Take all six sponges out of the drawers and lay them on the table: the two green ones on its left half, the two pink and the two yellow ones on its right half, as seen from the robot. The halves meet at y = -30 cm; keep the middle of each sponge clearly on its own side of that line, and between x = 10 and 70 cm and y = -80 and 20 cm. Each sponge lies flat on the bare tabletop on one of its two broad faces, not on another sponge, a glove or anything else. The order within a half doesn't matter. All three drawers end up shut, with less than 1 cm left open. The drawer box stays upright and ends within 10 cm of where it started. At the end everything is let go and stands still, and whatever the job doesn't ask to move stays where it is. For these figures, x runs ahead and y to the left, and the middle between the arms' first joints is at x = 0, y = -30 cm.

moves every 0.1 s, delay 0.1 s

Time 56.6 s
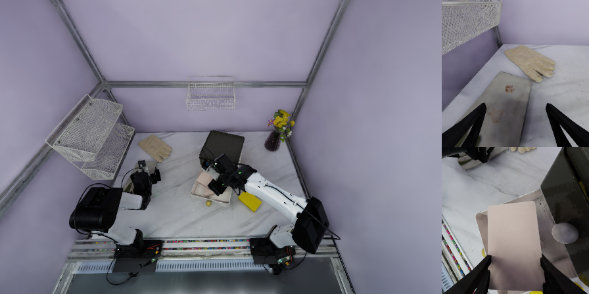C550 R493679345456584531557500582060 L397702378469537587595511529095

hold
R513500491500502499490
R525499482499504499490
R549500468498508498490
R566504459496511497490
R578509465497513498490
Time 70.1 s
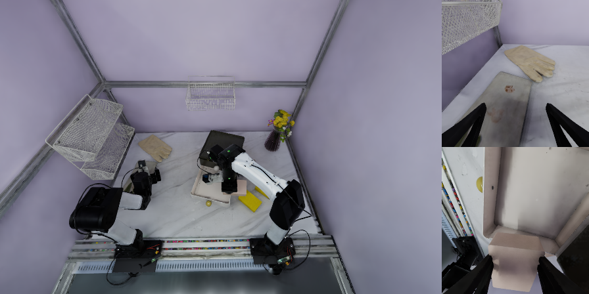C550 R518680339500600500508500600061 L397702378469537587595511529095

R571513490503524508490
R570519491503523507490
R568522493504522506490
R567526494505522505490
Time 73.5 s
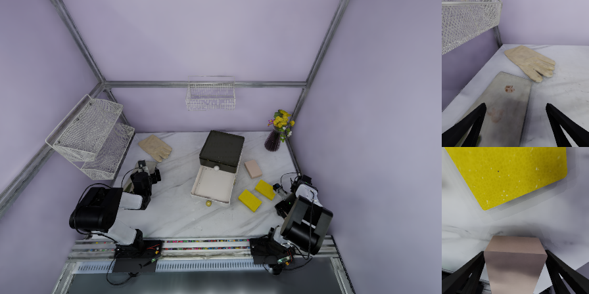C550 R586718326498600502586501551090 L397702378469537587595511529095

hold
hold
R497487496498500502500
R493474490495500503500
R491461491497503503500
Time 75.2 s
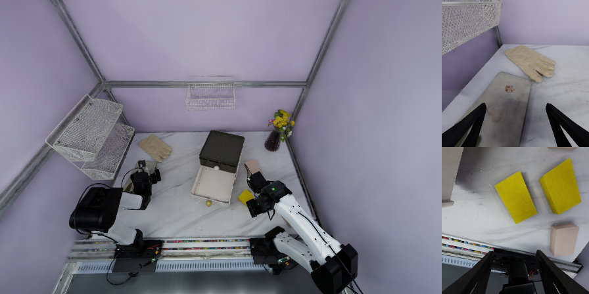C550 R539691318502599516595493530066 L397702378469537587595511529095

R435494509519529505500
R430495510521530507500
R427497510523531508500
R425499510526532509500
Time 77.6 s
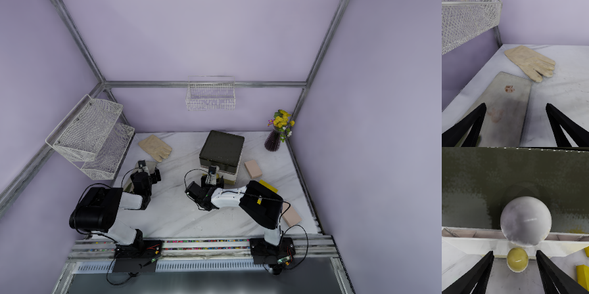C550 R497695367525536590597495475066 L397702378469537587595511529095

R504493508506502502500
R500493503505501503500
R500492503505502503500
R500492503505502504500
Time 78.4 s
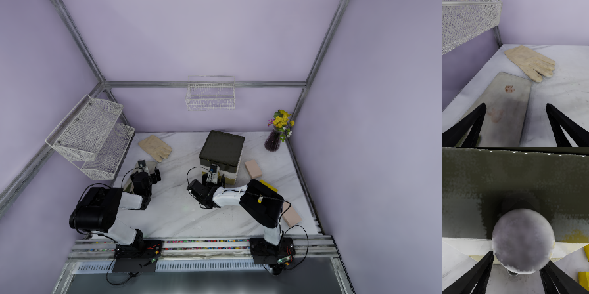C550 R497695368526534591597496474066 L397702378469537587595511529095

R501494502503501502500
R501496501
R502498501
R502500500
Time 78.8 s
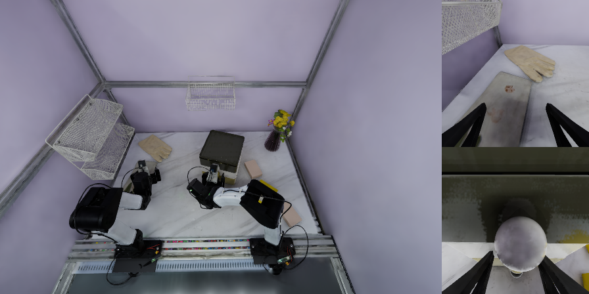C550 R497693369525532591596499474066 L397702378469537587595511529095

R502500500
R502500500
hold
hold
R502500500
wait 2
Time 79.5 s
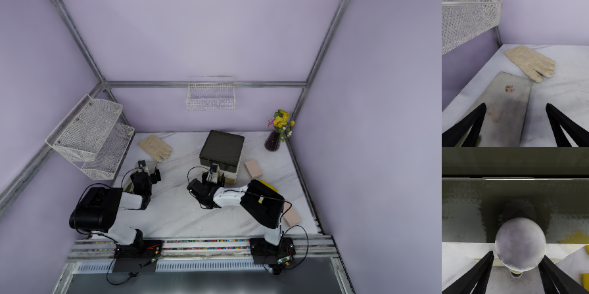C550 R497693369525532591596499474066 L397702378469537587595511529095

hold
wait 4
R498498491503499499488
R495494483506498499488
R488482473510492499493
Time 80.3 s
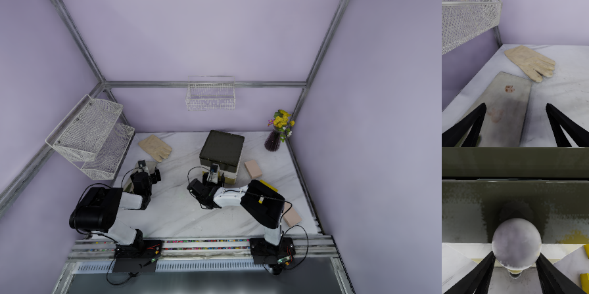C550 R499692368528529592596497472054 L397702378469537587595511529095

R478472465512486499500
R475462471511482500500
R476455482510481500500
R483465491507485501500
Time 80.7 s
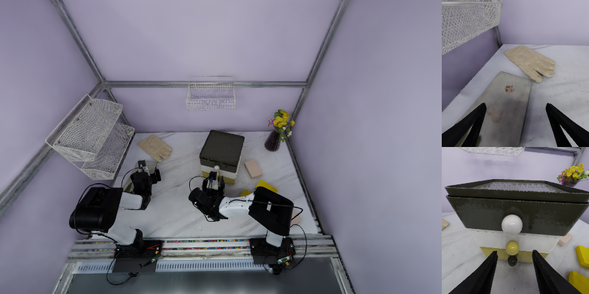C550 R497683359517518597599497484054 L397702378469537587595511529095

R488477494504489501500
R485492495501490500500
R484500496499491500500
R483504496498492500500
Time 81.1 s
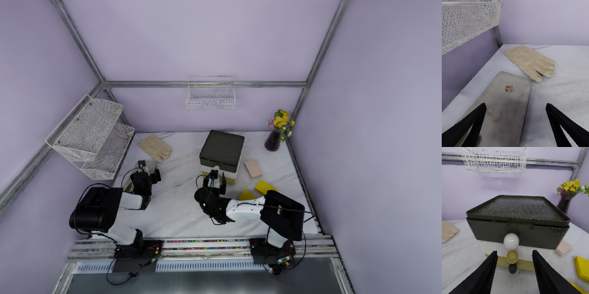C550 R498676358514513598599497486054 L397702378469537587595511529095

R483505496498492501500
R483505496498492501500
R483505496498492501500
R486505497498493501500
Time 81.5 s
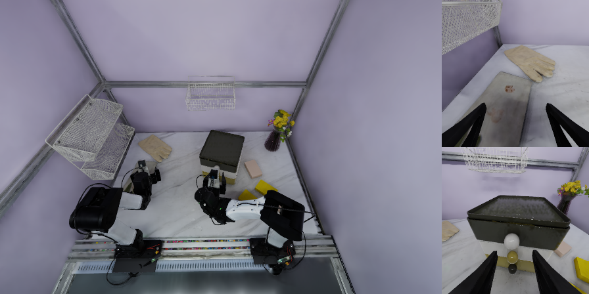C550 R497676358513513598599497488054 L397702378469537587595511529095

R488504497499494501500
R492503498499496501500
R495503500
R499504500
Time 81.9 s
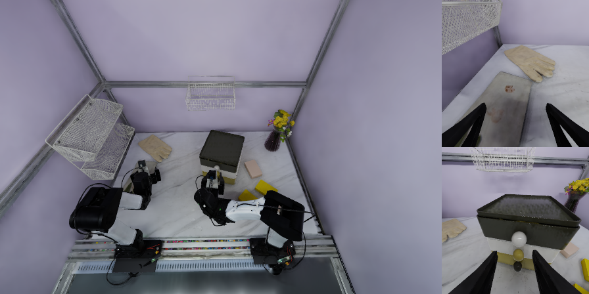C550 R494676358507514599600498493054 L397702378469537587595511529095

R500503500
R500503500
R501503500
hold
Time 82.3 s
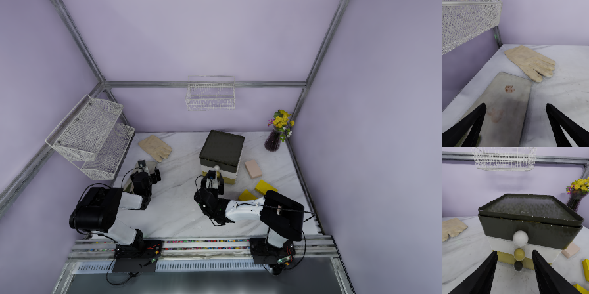C550 R494677358507515599600498493054 L397702378469537587595511529095

hold
hold
R501499508500499500500
R501498516501498501500
R502499521
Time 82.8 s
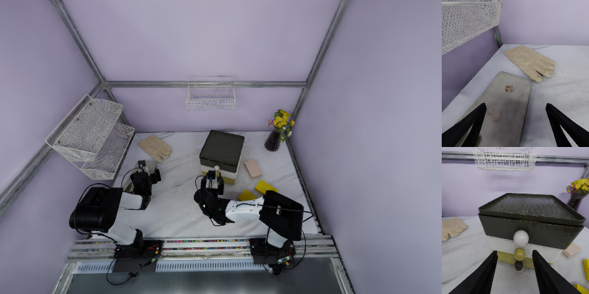C550 R494677360506514599600499494054 L397702378469537587595511529095

R505501524
R506501520500499499500
R508501517499500499500
R505501511 L509500495494505501494
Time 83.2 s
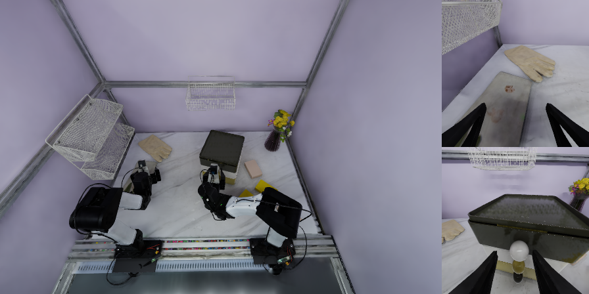C550 R496677365507514599600499493054 L397702378469537587595511529095

R503500507 L517501491489510503494
R500500503 L531490485485519505500
R500500503 L543482482482526506500
R501500503500500499466 L552472481481532507500
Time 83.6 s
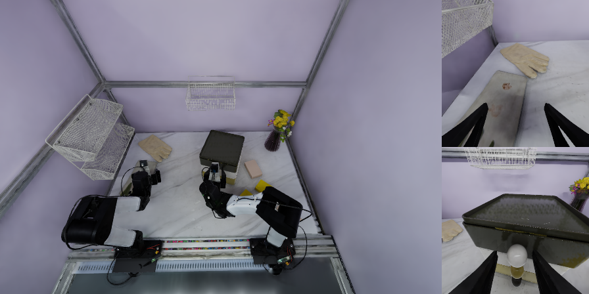C550 R496677366506515599600499494054 L404697375478543588597515517090

R501500503500500499466 L555469479480535507500
R502502492499502499483 L557472476479538508500
R500505479498503498492 L558475472479539509500
R500507465496504497492 L560475469479541510500
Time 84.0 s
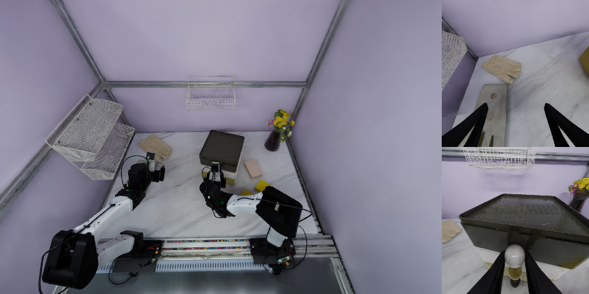C550 R496677364508515599600498492029 L422678372509552585595522476090

R501510453493504496492 L560473467480543510500
R502510453492503496490 L560471466480543510500
R503509456491503496490 L560473464480543510500
R505509460491503496490 L562481462479543511500
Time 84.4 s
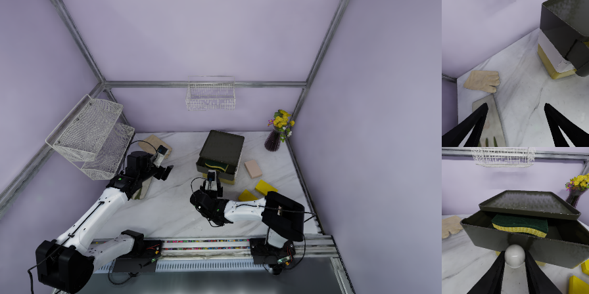C550 R492678351508520598600499492028 L442662367536563569575525438090

R507508462491502497490 L561486460478543511500
R507508462491503497490 L561491458478542511500
R507508462491503497490 L560493458478541511500
R506508463492504497490 L560499456478541512500
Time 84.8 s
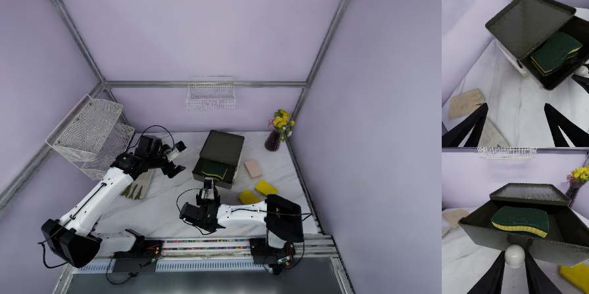C550 R488678340507528596600499492028 L463655360551577539540518410090

R505507463492503497490 L558503456478540512500
R501505470493501498490 L555508457479538511500
R497502477495500499490 L551511458479537511500
R500500486496500499490 L540510470485528507500
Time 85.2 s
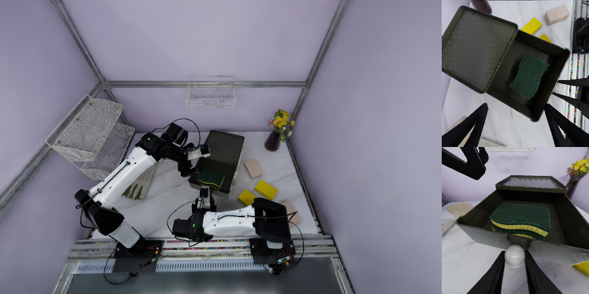C550 R486680332507532594600499493028 L482655354552585510507507401090

R501499492 L531507482490519504500
R502498495 L513505485493511502500
R503498496 L504501488495506501500
R503498496 L499501488495504501500
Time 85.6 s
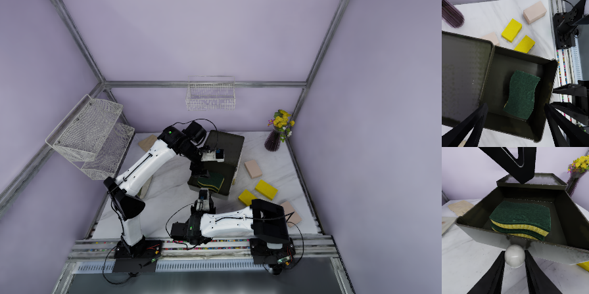C550 R485680331507534594600500493028 L490657351549587498492503400090

R503498496 L498500490495503501500
R503499497 L499500492496502500500
R503499499 L500501493496502500500
R503500500 L500502494496502500500
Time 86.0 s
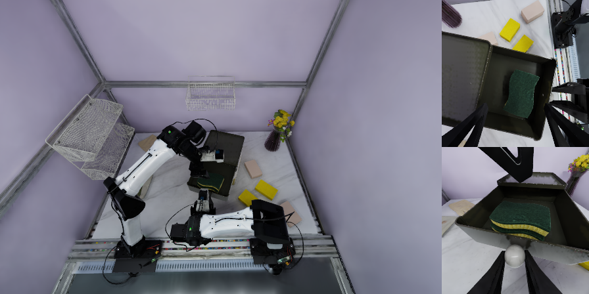C550 R485679329507535594600500493028 L490656350549587496491501400090

R503500501 L500502495497502500500
R503500501 L500501497
R503500501
R503500501
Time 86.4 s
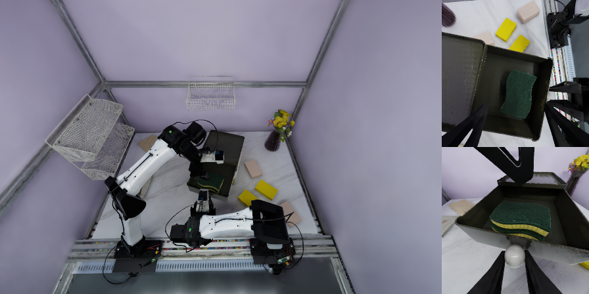C550 R485679329506535593600500493028 L490657349549587493489498401090

R503500501
R503500501
R503500501
R502500501
R502500501
R502499501
R502499501
R502500501
R502500501
R502499501
R502500501
R502500501
R502499501
R502500501
R502499501 L506508502501504499500
R502500501 L513517503502508497500
R502499501 L516532500502514497500
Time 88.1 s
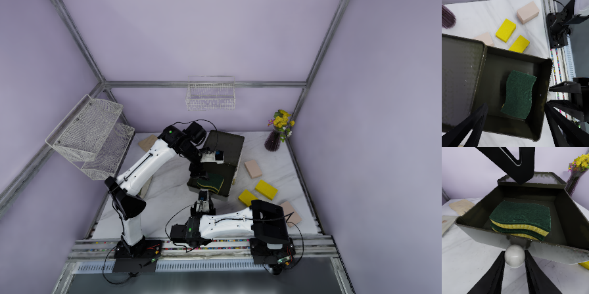C550 R485679329507535593600500493028 L491659349550586493486500401090

L518544496500517498500
L516542495499515499500
L513535495499511499500
L508530495498506500500
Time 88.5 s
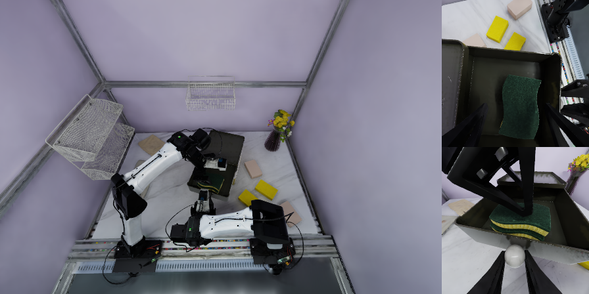C550 R485680329507535593600500493028 L494671348548586486473499404090

L504527493496503501500
L503519494497502501500
L503511495
L503506496
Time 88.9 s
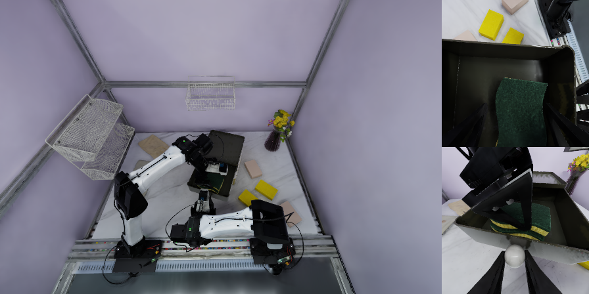C550 R485680329507535593600500493028 L495675348548586485472498404090

L501506496
L500506496
L500506495497501501500
L500506496497501501460
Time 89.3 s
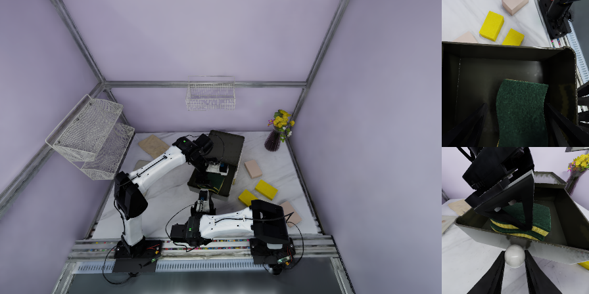C550 R485680329507535593600500493028 L495675347548586484472498404090

L500505496498500501460
L500505497498500501460
L499504498499500501460
L500502499499500501460
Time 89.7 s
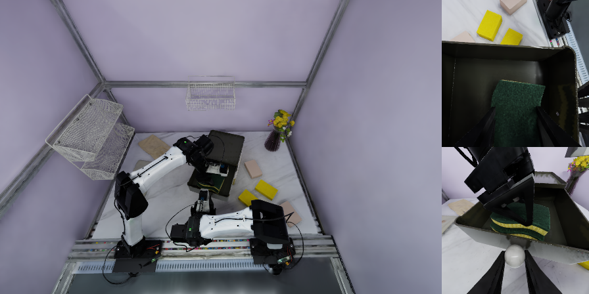C550 R486680329507535593600500493028 L495676347548586483471497404056

L500501499499500501460
L495492497498500502490
L491483495497500502490
L488468497
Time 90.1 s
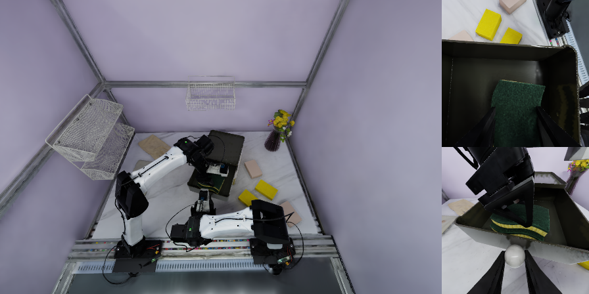C550 R486679329507535593600499493028 L495676346546587481471495404056

L487457500499499499490
L492457505503498497490
L493464509504497495490
L494480508503498497490
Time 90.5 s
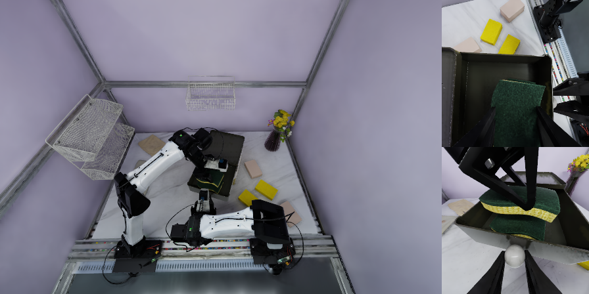C550 R486679329507535593600499493028 L494664347549586483471498404056

L495488506
L497492504
L498493504
L498493505
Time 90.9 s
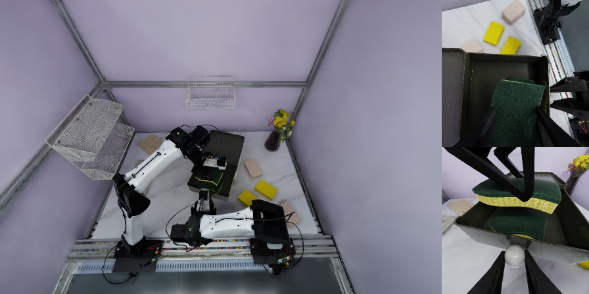C550 R486679329507535593600499493028 L493663347549586483472497404056

L498493505
L499493505
L499496503
L500498501
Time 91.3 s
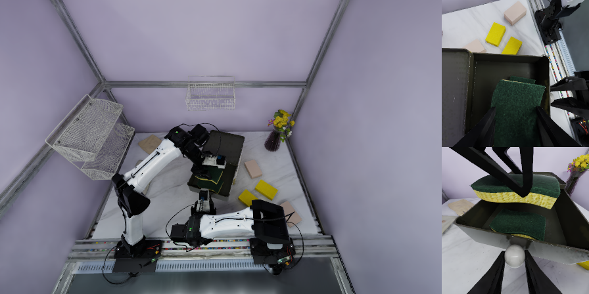C550 R486679329507535593600499493028 L493661348550585485472499404056

hold
hold
L489499501500501498490
L478497502500502495490
L458495507498499488490
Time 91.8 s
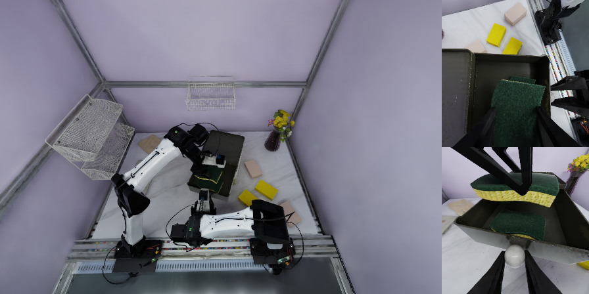C550 R486679329507535593600499493028 L488663349551584482473496404056

L444486511498497481490
L436484516498494476490
L436487521498494474490
L442512525500497482490
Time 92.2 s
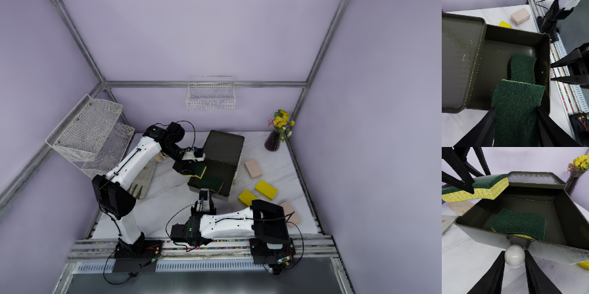C550 R486679329507535593600499493028 L465662358568572487485496401056

L447533530502501491490
L460558530505506504490
L470577531507509514490
L482586525509510519490
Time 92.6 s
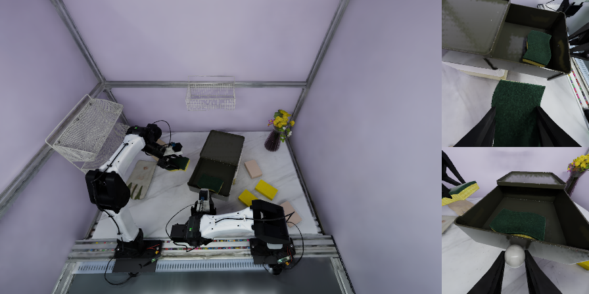C550 R486679329507535593600499493028 L451679369567573488485498401056

L486587524511510522490
L492585520511509519490
L497584516509508517490
L499571507505505512490
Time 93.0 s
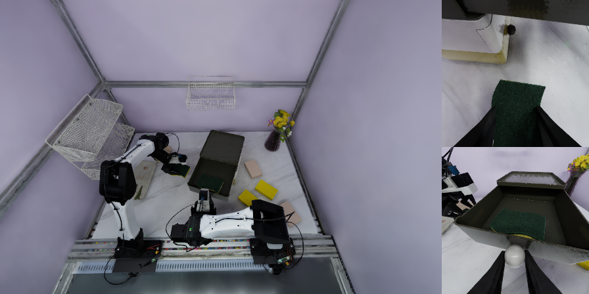C550 R486679329507535593600499493028 L449704373554583487476501403056

L500557502503503508490
L500538497500502505490
L500528493498501503490
L500518493498501503490
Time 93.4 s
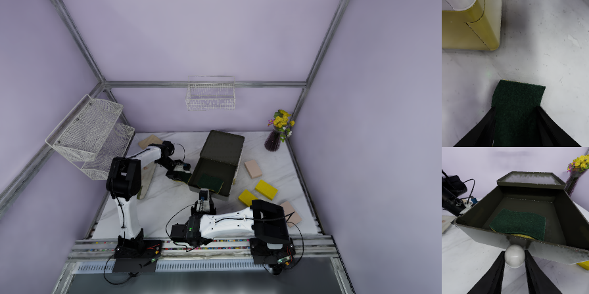C550 R486679329507535593600499493028 L449716373551585487475501403056

L500513492497501503490
L500509493498501503490
L500508493498501503490
L500508493498501503536
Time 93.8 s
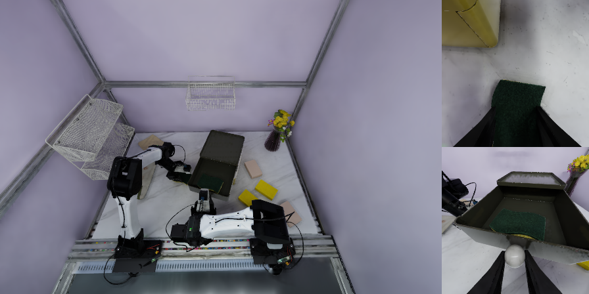C550 R486679329507535593600499493028 L449716373551585488475501403058

L499508492497501503536
L499507492497501502530
L498506494497500502500
L498503495
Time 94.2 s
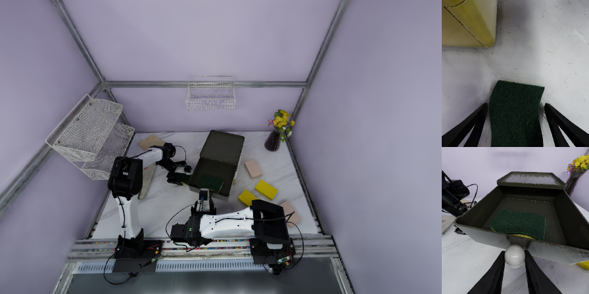C550 R486679329507535593600499493028 L449718372550586486474499403090

L499501497
L500500498
L500499498
hold
